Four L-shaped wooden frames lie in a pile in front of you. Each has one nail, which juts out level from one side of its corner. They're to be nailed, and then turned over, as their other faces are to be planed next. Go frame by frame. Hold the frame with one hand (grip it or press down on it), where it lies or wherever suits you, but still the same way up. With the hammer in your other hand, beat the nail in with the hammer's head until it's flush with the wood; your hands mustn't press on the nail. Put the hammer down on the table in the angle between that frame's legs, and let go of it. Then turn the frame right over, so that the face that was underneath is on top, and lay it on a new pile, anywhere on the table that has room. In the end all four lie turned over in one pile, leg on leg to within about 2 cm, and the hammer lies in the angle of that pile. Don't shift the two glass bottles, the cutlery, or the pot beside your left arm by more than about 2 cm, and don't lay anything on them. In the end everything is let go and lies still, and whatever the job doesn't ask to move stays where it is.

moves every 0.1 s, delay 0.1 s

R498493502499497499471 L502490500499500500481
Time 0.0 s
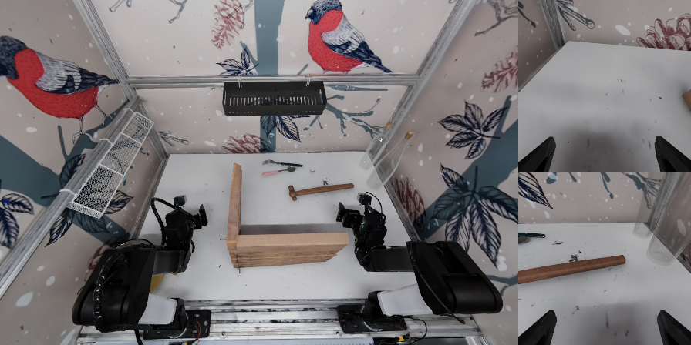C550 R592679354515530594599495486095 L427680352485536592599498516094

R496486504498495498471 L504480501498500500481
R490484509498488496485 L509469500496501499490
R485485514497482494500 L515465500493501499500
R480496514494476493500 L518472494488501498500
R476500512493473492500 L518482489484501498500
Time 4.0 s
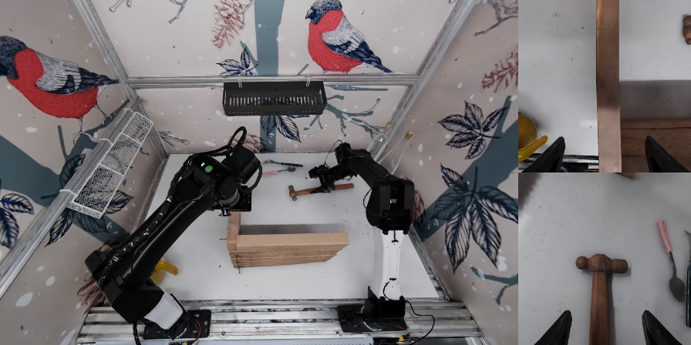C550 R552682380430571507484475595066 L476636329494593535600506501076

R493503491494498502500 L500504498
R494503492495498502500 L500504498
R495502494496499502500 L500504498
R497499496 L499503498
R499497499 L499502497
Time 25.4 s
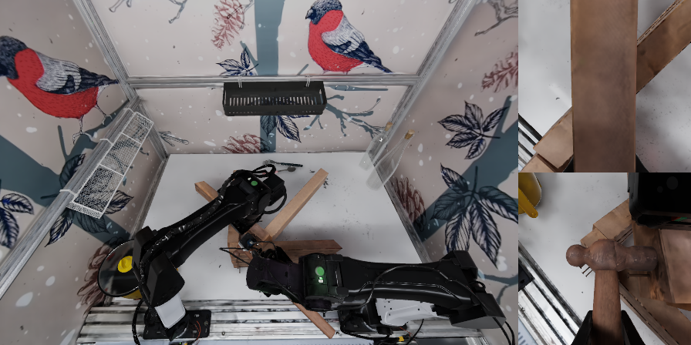C550 R496652292457576549567491573024 L482657324474595520567503574029

R505493475516497495490 L482528474481499512490
R499491466516493497490 L482529474481499512490
R496491464515492498490 L482528474481499512490
R500500492504500497490 L482528474481499512490
R505510520494507496490 L482528474481499512490
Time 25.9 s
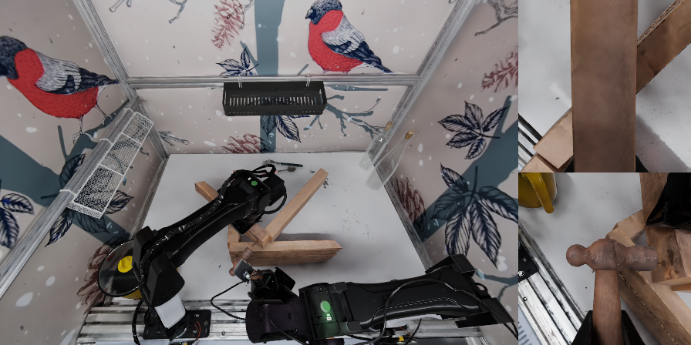C550 R494648279452568556558477578024 L482657324474595520567503574029

R509515541488513496490 L482528474481499512490
R510517542485514497490 L482528474481499512490
R510515533485511498490 L482528474481499512490
R513514533488512498490 L482528473481500512490
R511507517497508497490 L482528473481500512490
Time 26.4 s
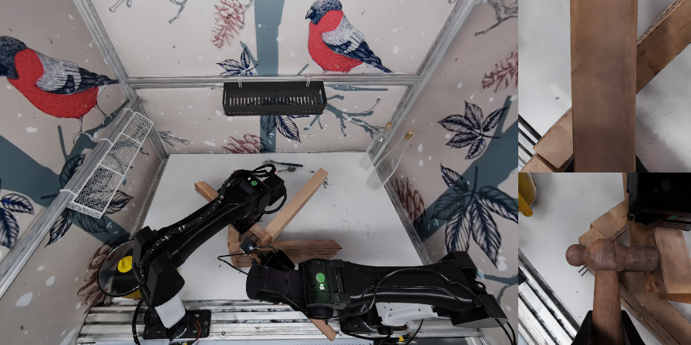C550 R496651292457575550568490573024 L482657324474595520567502574029

R510502499507504495490 L482528473481500512490
R509498488513501494490 L482529473481500512490
R506494477517498494490 L482528473481500512490
R500492467516494496490 L482528473481500512490
R496491465515492498490 L482528473481500512490
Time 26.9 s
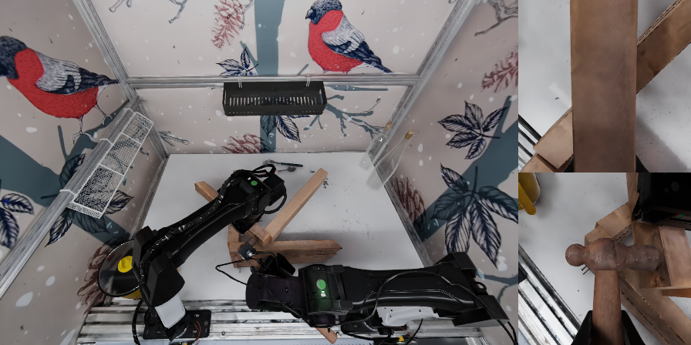C550 R496650286457571556564480574024 L482657324474595520567502574029

R500501492504499498490 L482528473481500512490
R504510520494507497490 L482528473481500512490
R509515540488513497490 L482528473481500512490
R510517541485513497490 L482528473481500512490
R511516533485511498490 L482528473481500512490
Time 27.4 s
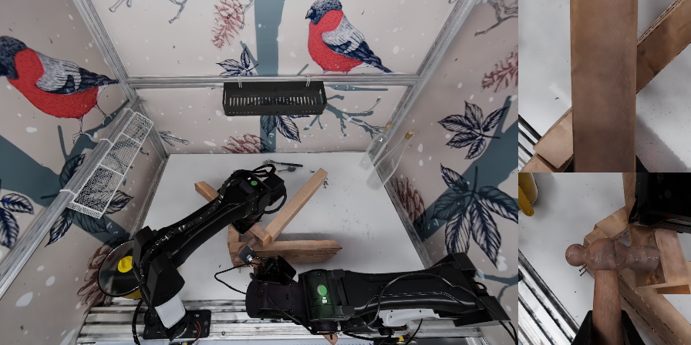C550 R497650291460572557568482571024 L482657324475595520567502574029

R514514534488512498490 L482528473481500512490
R510509518493509496490 L482528473481500513490
R507505501498506494490 L482528473481500513490
R504503491501504493490 L481528473481500513490
R500502483502502493490 L482528473481500513490
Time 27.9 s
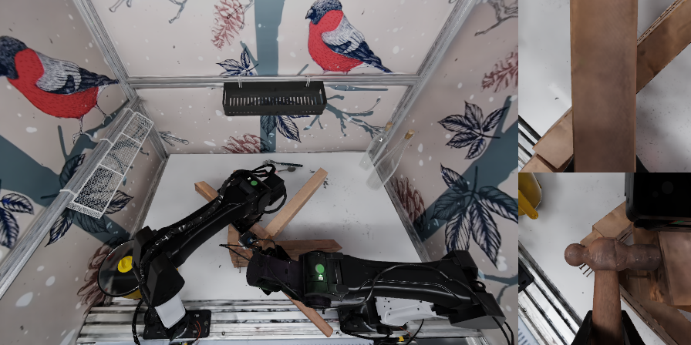C550 R496651292457577548568493573024 L482657324475595520567502574029

R497501480502500494490 L482528473481500513490
R492500478500498496490 L481528473481500513490
R490499480499498498490 L482528473481500513490
R491500483 L481528473481500513490
R492501485499499498490 L481528473481500513490
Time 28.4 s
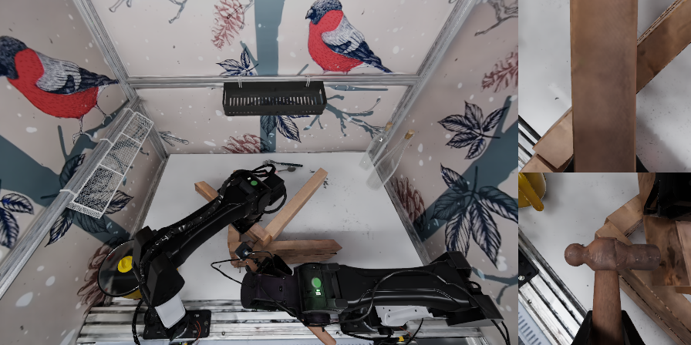C550 R494651286458577548566489574024 L482657324475595520567502574029

R493501487 L481528473481500513490
R494502491 L482528473481500513490
R494497492 L481528473481500513490
R494493492 L482528473481500512490
R494494493 L482528473481500513490
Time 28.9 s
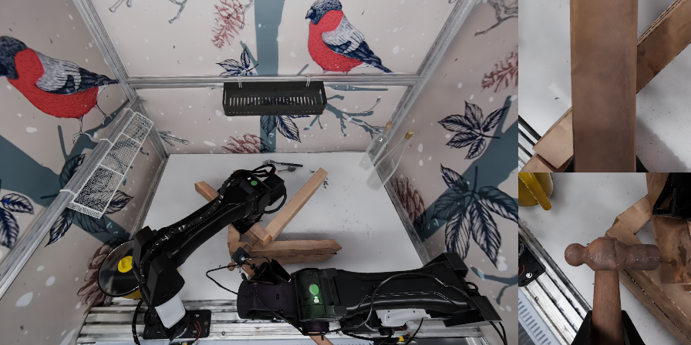C550 R493650283458577548565489575024 L482657324475595520567502574029

R496497494 L482528473481500513490
R498503496 L481528473481500513490
R499505496500500497490 L482528473481500512490
R498504496 L482528473481500513490
R497504496 L482528473481500513490
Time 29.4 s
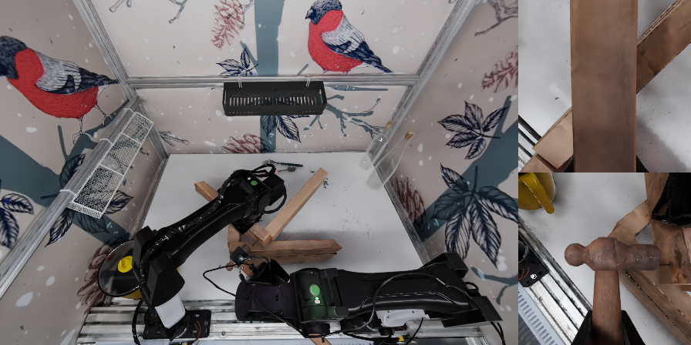C550 R492648283458577548566489575024 L482657324475595520567502574029

R497503496 L482528473481500513490
R498502497 L482528473481500512490
L482528473481500512490
L481528473481500513490
L482528473481500513490
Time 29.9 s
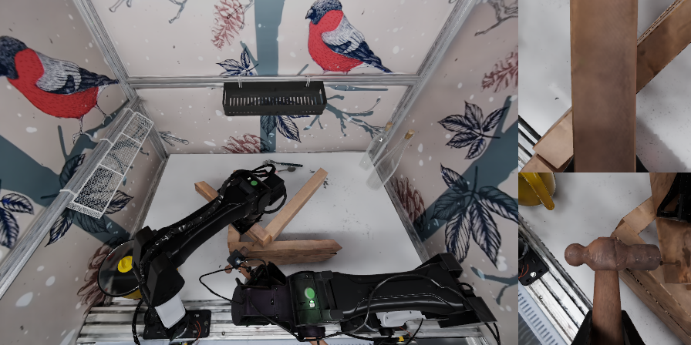C550 R492649282459578548565488575024 L482657324475595520567502574029

L482528473481500513490
L481528473481500513490
L482528473481500512490
R503503500496498498490 L482528473481500512490
R506506500493497496490 L482528473481500512490
R508508500490497495490 L481528473481500513490
R507506500491497496490 L482528473481500513490
R507506498491496496490 L482528473481500513490
R507506496490495496490 L481528473481500513490
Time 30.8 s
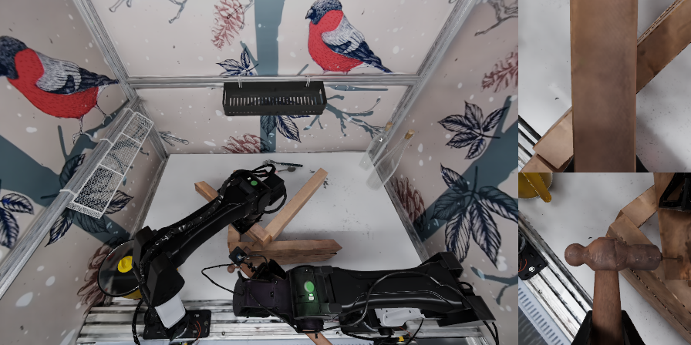C550 R493651282462582543565490576024 L482657324475595520567502574029

R507506496489495496490 L481528473481500513490
R507505497490495496490 L482528473481500512490
R506504496491495497490 L482528473481500512490
R504503495492496498490 L482528473481500513490
R503502495494496499490 L482528473481500513490
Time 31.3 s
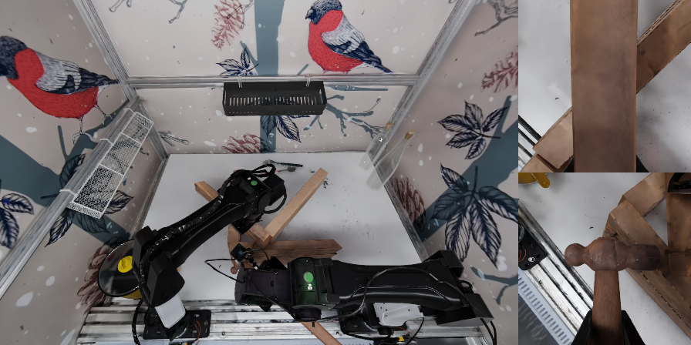C550 R495653282465587535563494577024 L482657324475595520567502574029

R502501496495497499490 L481528473481500513490
R502500496496497500490 L481528473481500513490
R502500497496497500490 L482528473481500512490
R502500497497498500490 L482528473481500512490
R502500498497498500490 L482528473481500512490
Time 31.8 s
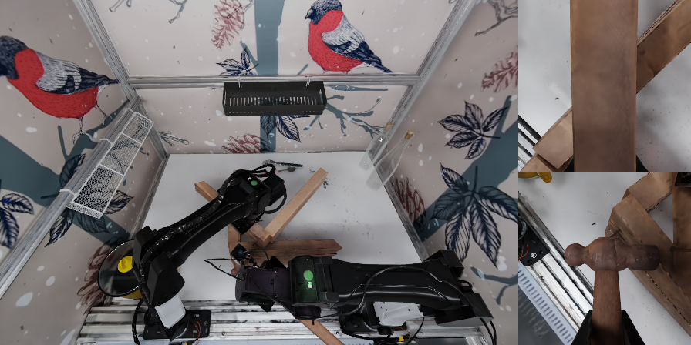C550 R495653282465588532562496579024 L482657324475595520567502574029

R502499498 L481528473481500513490
R502499499 L482528473481500513490
R501498500 L482528473481500512490
R501498500 L482528473481500512490
L482528473481500513490
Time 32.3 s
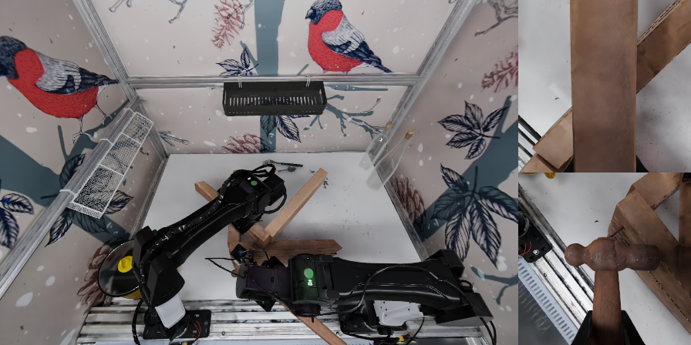C550 R496653281465589530560497580024 L482657324475595520567502574029

L482528473481500513490
L482528473481499512490
L481528473481499512490
L482528473481500513490
R500500497504499499490 L482528473481500513490
R500499493507497499490 L482528473481499512490
R500498490510496498490 L482528473481499512490
R500497486511495498490 L482528473481500512490
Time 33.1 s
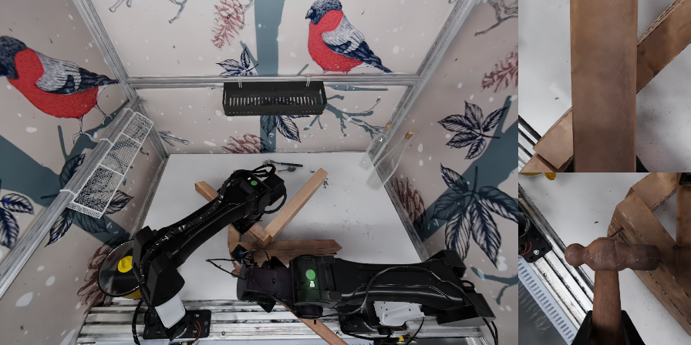C550 R495652280464588532559495581024 L482657324475595520567502574029

R503498505509501498490 L482528473481500512490
R506499527506508499490 L482528473481499513490
R508502543498514500490 L482528473481499513490
R509505550491517502490 L482528473481499512490
R509502539497513501490 L482528473481500512490
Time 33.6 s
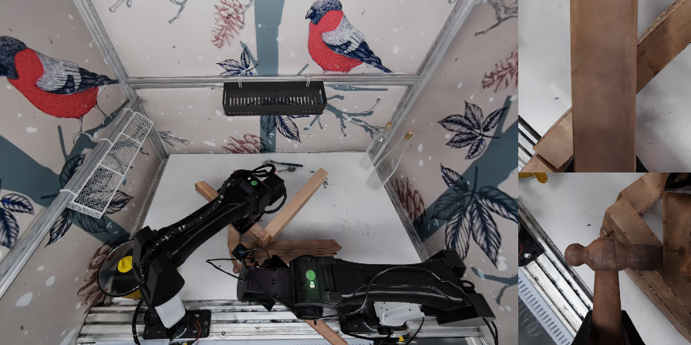C550 R497652286466588534564495577024 L482657324475595520567502574029

R511499533507511498490 L482528473481500512490
R510500514511506495490 L482528473481500513490
R506500500511501495490 L482528473481499513490
R506504486504497494490 L481528473481499512490
R505508474496494494490 L482528473481500512490
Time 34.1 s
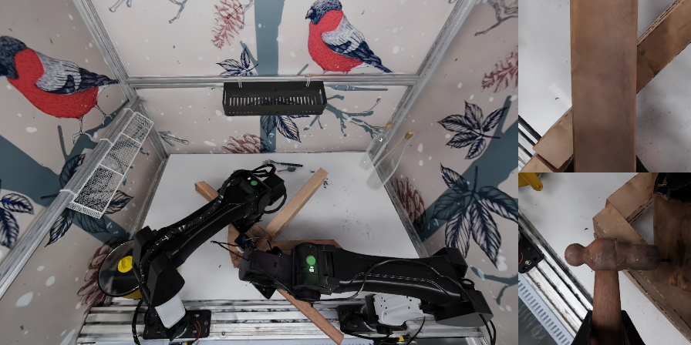C550 R497652287466588534564495577024 L482657324475595520567502574029

R499504472502492497490 L482528473481500512490
R493497472511492500490 L482528473481500513490
R495496496511499501490 L482528473481499513490
R501497523508508501490 L482528473481499512490
R505502546498516502490 L482528473481500512490
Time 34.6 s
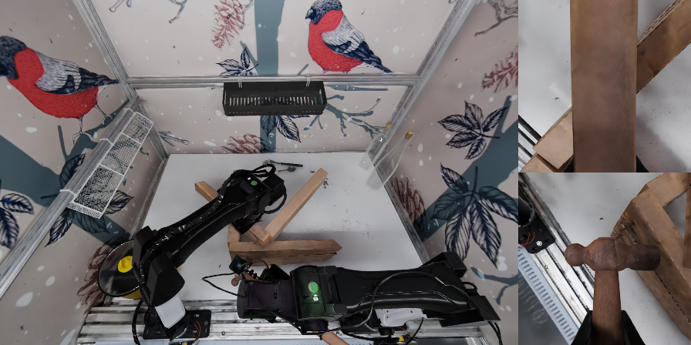C550 R496652278465588533555491583024 L482657324475595520567502574029

R507504552491519503490 L482528473481500512490
R506502539497514502490 L481528473481499513490
R507498530507511499490 L482528473481499513490
R506499512511505497490 L481528473481499513490
R503499498511501496490 L482528473481500512490
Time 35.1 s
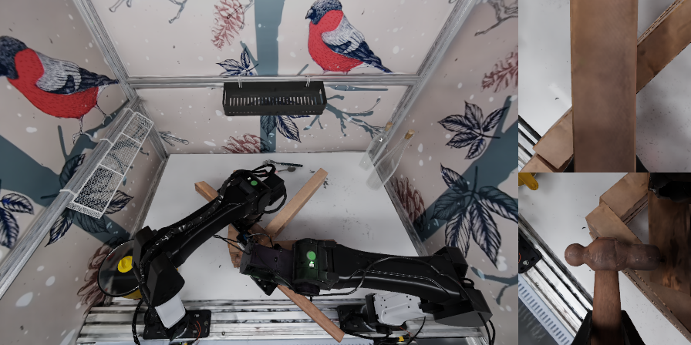C550 R497652289466589531566499575024 L482657324475595520567502574029

R503503484504497496490 L482528473481500512490
R502508472495493496490 L482528473481500513490
R497503471501492498490 L482528473481500513490
R493497472510492499490 L482528473481500512490
R497497495511499500490 L482528473481500512490
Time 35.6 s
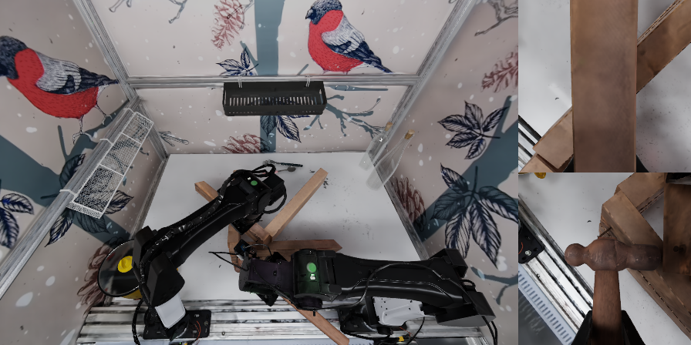C550 R497652281466588532559494581024 L482657324475595520567502574029

R502498522508508500490 L482528473481500513490
R506502546498516502490 L482528473481500513490
R508505553492519503490 L482528473481499512490
R506502538497514502490 L482528473481499512490
R505499523506509500490 L482528473481500513490
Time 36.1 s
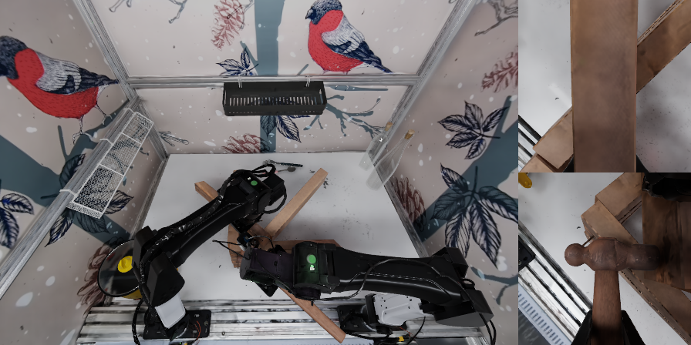C550 R498652290466588532567499574024 L482657324475595520567502574029

R506500508510504496490 L482528473481500513490
R503500497510500496490 L482528473481500512490
R502504483503496496490 L482528473481500512490
R501509471494493496490 L482528473481500513490
R497504470500492498490 L482528473481500513490
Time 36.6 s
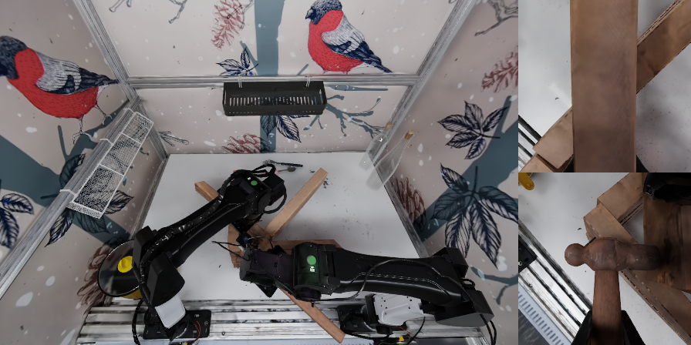C550 R498652287467588534564494577024 L482657324475595520567502574029

R493498472509492499490 L482528473481500513490
R497497495510499500490 L482528473481500512490
R502498522508508500490 L482528473481500512490
R506503543499516501490 L482528473481500513490
R508505549492518503490 L482528473481500513490
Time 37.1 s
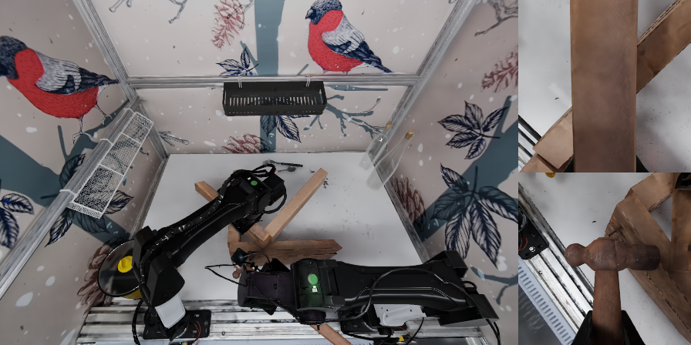C550 R498652285467587536562491578024 L482657324475595520567502574029

R506503535497513502490 L482528473481499512490
R504499522506509500490 L481528473481500513490
R506500510510505496490 L481528472481500513490
R504501500509502496490 L482528473481500513490
R503505486502498496490 L481528473481500513490
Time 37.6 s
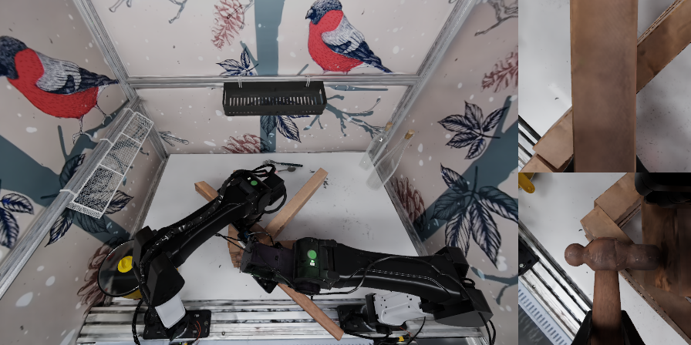C550 R498652290466588534567496574024 L482657324475595520567502574029

R502509474494494496490 L481528473481500513490
R497505471501492497490 L481528473481500513490
R493499471510491499490 L482528473481500513490
R496498495511499499490 L482528473481500513490
R502499523508508500490 L481528473481500513490
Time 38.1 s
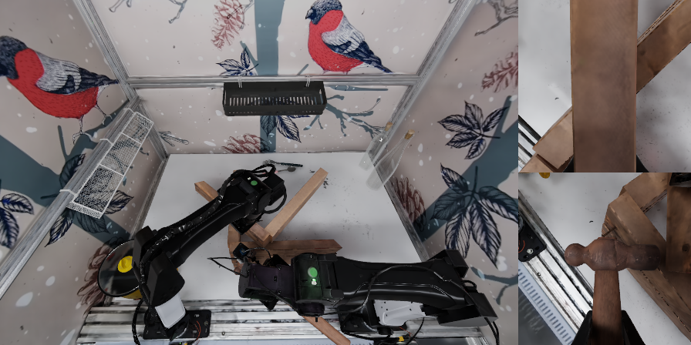C550 R497652279465587533557492582024 L482657324475595520567502574029

R506503542499515501490 L481528473481500513490
R506506546492517503490 L482528472481500513490
R504503531497512502490 L482528473481500513490
R504500521506508499490 L481528472481500513490
R506501511509505496490 L481528473481500513490
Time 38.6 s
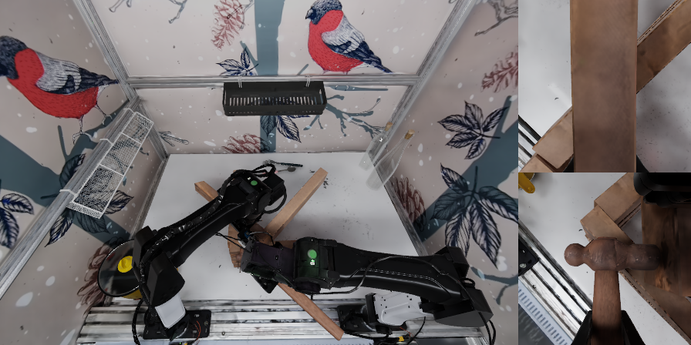C550 R498652290466588532567498574024 L482657324475595520567502574029

R505501503509503496490 L481528472481500513490
R502501494506500496490 L481528472481500513490
R500501489503498497490 L481528472481500513490
R496501484500497499490 L481528472481500513490
R494500484499497500490 L481528472481500513490
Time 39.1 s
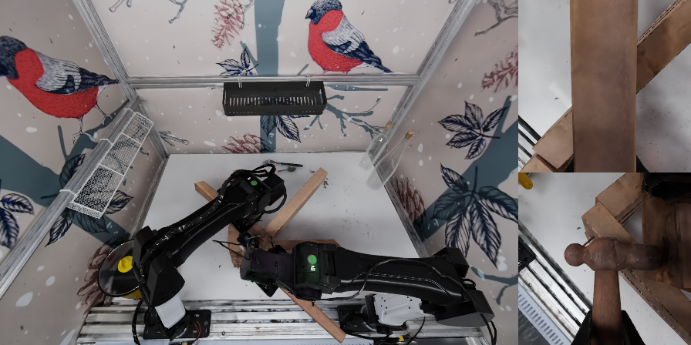C550 R498652288468588535565494576024 L482657324475595520567502574029

R490493481498496501490 L481528472481500513490
R487486477496496501490 L481528472481500513490
R488488481497497501490 L481528472481500513490
R491498487497499500490 L481528472481500513490
R497509493498500497490 L482528472481500513490
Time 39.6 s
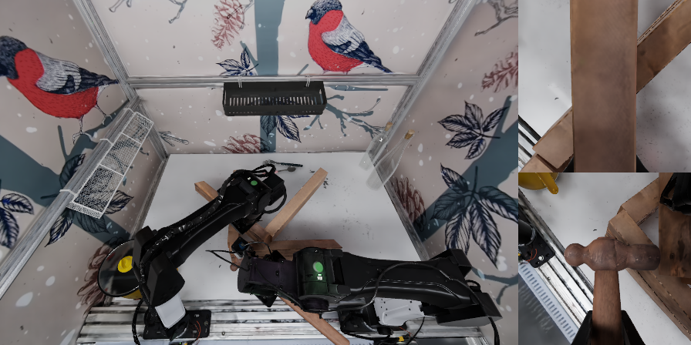C550 R495645282461587532561498579024 L482657324475595520567502574029

R499512496499500496490 L481528472481500513490
R497511496499500497490 L481528472481500513490
R496511496499500497490 L481528473481500513490
R497510497 L481528472481500513490
R498507497 L481528472481500513490
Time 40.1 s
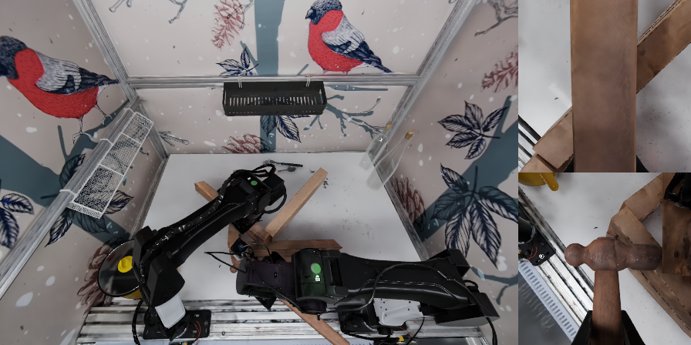C550 R495648282464588531561497579024 L482657324475595520567502574029

R499502498 L482528472481500513490
L481528472481500513490
L481528472481500513490
L481528473481500513490
L481528472481500513490
R503493500 L488523478484500508490
R506486499 L495517484488499504490
R514474498 L497509492494500502490
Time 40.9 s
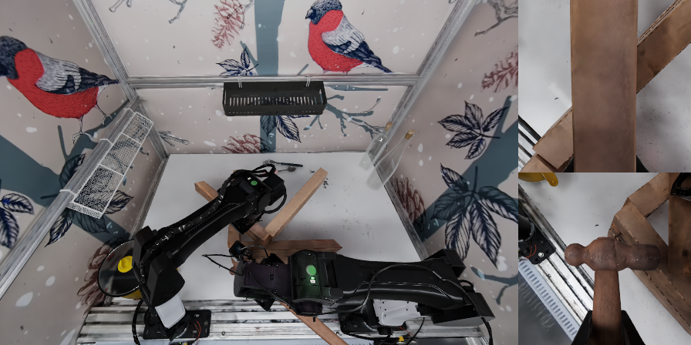C550 R495648281465589530561497579024 L482657324475595520567502574029

R520463497 L498500499499500501490
R529454495 L498485499502500498490
R538449495 L499469499505500496490
R543448495 L498471498505500496490
R544451497 L492478496503500500490
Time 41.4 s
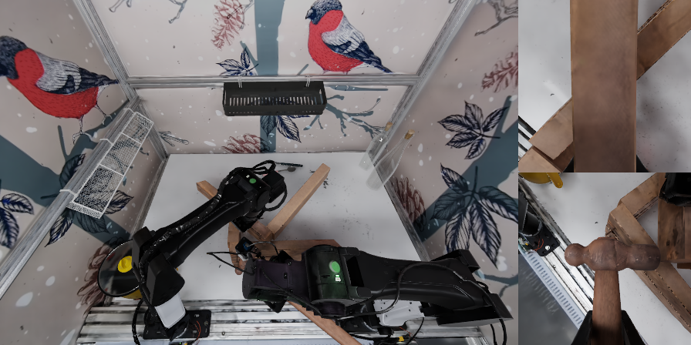C550 R502634278464588529560498580024 L485653326482596523566495575029

R536466499 L486489492500500504490
R535470505503498500490 L484493491499500505490
R535470510504494501490 L485492492500500505490
R534466512505492503490 L485492493500500505490
R533467521505491505490 L487492494501500505490
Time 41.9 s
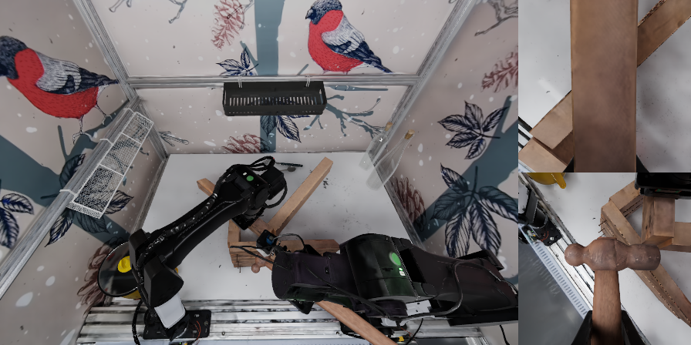C550 R512624278462588529558498581024 L485652325482596522566495575029

R533474528504490504490 L489493496501500504490
R531486534503490501490 L492496499502500503490
R526493535502488500490 L496499501
R521499533501486499490 L497501503501505502490
R518503531501485500490 L497503503500509502490
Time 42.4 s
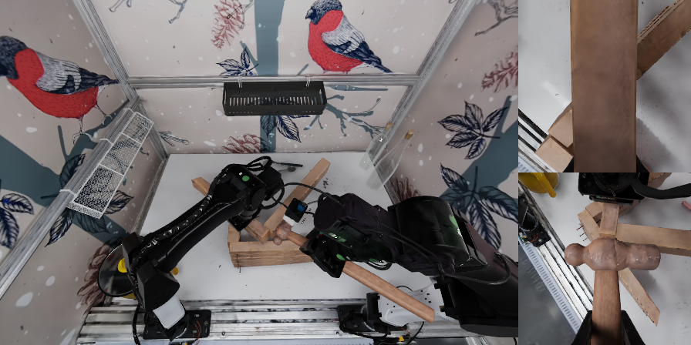C550 R526616293459586530555498583024 L482649324479595524566496575029

R516505529501484501490 L496504504499517501490
R514504529501483502490 L496504506499523501490
R510500530502483504490 L496504508499527500490
R506499532502482505490 L498504510499530500490
R500501534501482504490 L500505511499532499490
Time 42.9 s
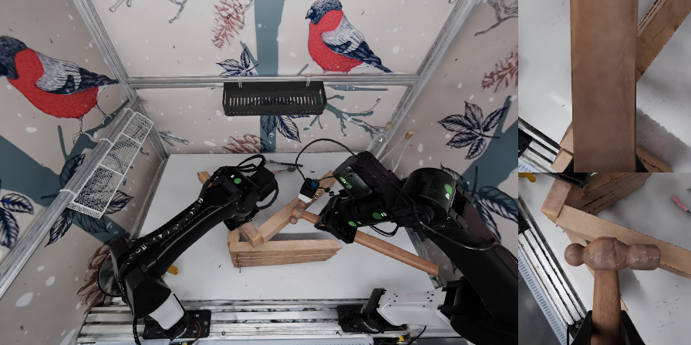C550 R536620308461588526549497587024 L477649324482595527582499558029

R496501536500482503490 L503505511498533499490
R493501536500482504490 L505506510498533498490
R494503534500483505490 L507506510498532497490
R493509529499484505490 L508506509497531496490
R490514527499485506490 L509506508497529496490
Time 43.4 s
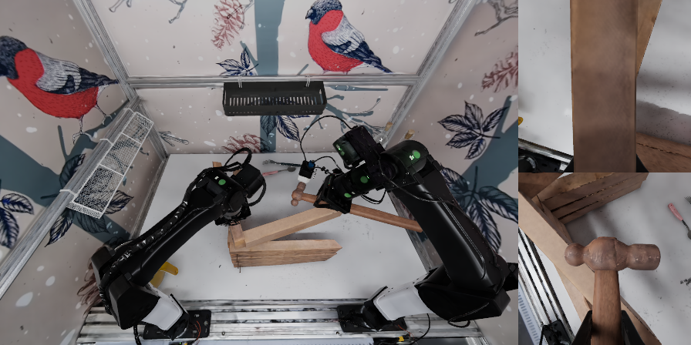C550 R538625326460590519538497592024 L473649327488594530596504527029

R485518525500485507490 L511506507498524495490
R482521525500486508490 L513506505498520494490
R479526523500487508490 L514509504497515495490
R478531521500488508490 L514512504497511497490
R476533518501489509490 L514512503497508496490
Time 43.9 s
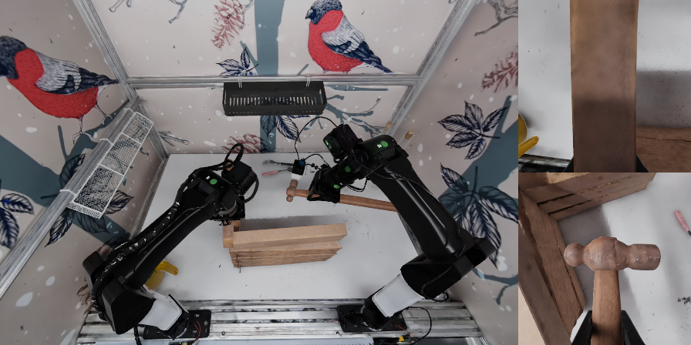C550 R535636336458590513527499596024 L472649328491594532599507507029

R474532516502489510490 L514512502497506496490
R472531513503490510490 L515511502497504495490
R470531512504490510490 L515510502497504494490
R468531509504489510490 L514510503497503494490
R465531506504488511490 L514510503497503494490
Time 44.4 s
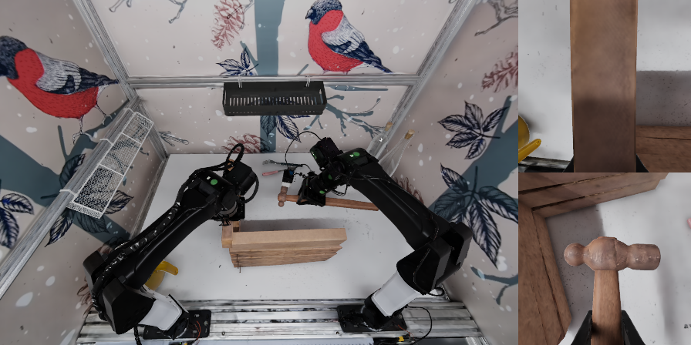C550 R529652341456589511520498598024 L472650328491594532600508505029

R464531506504488511490 L513509502497503495490
R464530506504488510490 L511508501497502496490
R463529507504488510490 L508507500498501498490
R463529506504488510490 L504506500
R463529505504488510490 L501503499
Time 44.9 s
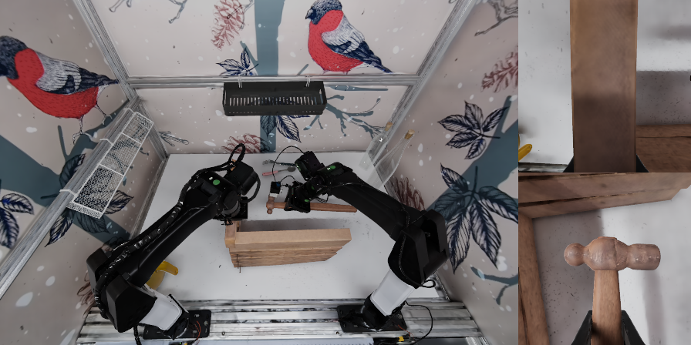C550 R519667344452587510510494599024 L475652329496595530600504503029

R463529504504488510490
R464530503503487510490
R465530502503487510490
R472533500502489509490
R478535498502491509490
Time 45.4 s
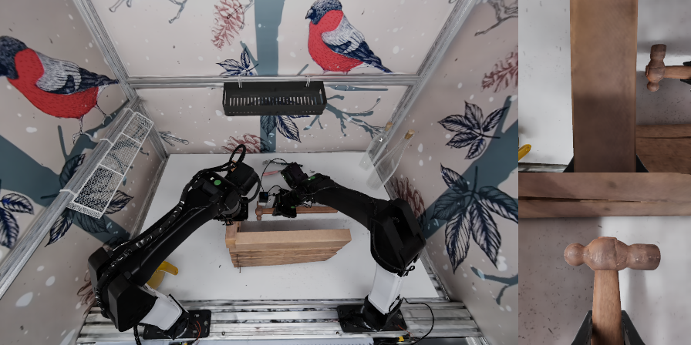C550 R510682347449586509500490599024 L475653329496595530600504503029

R484534496501493508490
R487532497500494508490
R488524498500495508490
R488518498500495508490
R489514496500495508490
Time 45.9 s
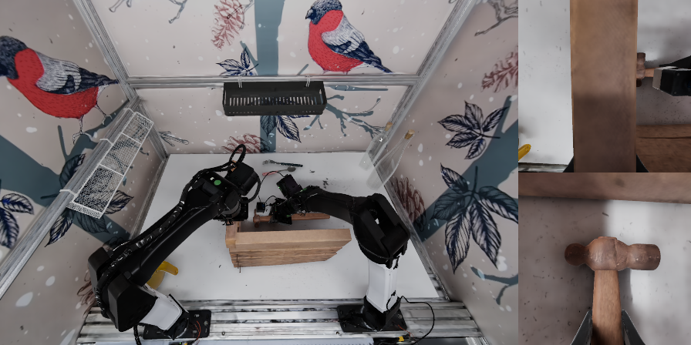C550 R508696347448585508498489599024 L475653329496595530600503503029

R490513496499495508490
R492509494499496507528
R494507493498496505528
R496505491497496504524
R500507487494496502500
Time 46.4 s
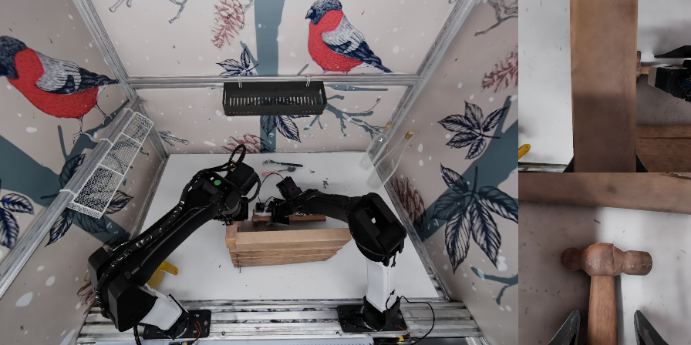C550 R505697349443581512497483599051 L475653329496595530600503504029

R501498486493496501500
R502491486493497500500
R502489486494497500500
R502484487495497501500
R502481487495497501500
